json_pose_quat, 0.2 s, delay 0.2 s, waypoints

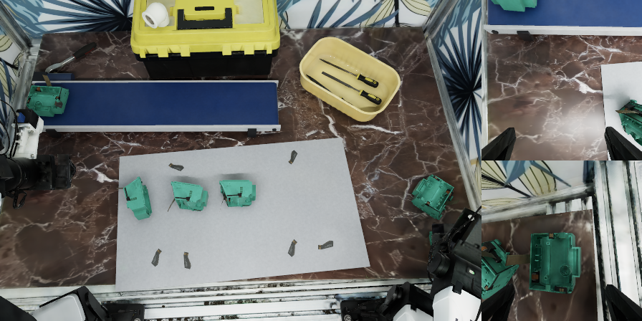R 113 -435 70, 21 -50 -84, -97 3 -26, 92. L 289 395 144, 42 -1 -91, 0 -100 1, 92. Camera -4 6 871, 39 -1 -92, -2 -100 0
{"right": {"position": [0.113, -0.435, 0.070], "rotation": [0.094, 0.643, -0.711, 0.268], "gripper": 0.092}, "left": {"position": [0.289, 0.395, 0.144], "rotation": [0.007, 0.976, 0.000, 0.216], "gripper": 0.092}}

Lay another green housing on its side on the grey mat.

{"right": {"position": [0.132, -0.464, 0.038], "rotation": [0.093, 0.646, -0.707, 0.271]}, "left": {"rotation": [0.008, 0.975, 0.001, 0.220]}}
